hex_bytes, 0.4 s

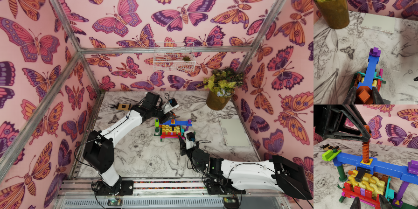R 131 704 340, -34 17 92, 94 0 35, 23. L 85 657 449, 81 55 19, 23 0 -97, 24. Camera 885, -1 78 63, 100 2 0

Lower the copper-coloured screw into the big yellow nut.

800800800800800800C2C7907FE84681680E7F9CA6
